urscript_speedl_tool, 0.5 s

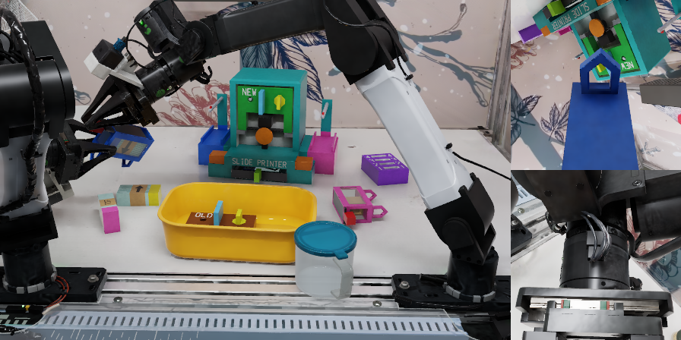R -255 273 891, -83 46 -33, -53 -44 73, 14. L -251 328 926, 77 13 62, -52 -43 74, 34. Camera 467, 0 37 93, 100 0 0

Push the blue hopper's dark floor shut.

speedl(in_tool([-0.027, 0.000, -0.010, -0.01, -0.03, 0.01]), a=5) # right
rq_move(255) # right
speedl(in_tool([0.000, 0.000, 0.000, 0.00, 0.00, -0.01]), a=5) # left
rq_move(201) # left
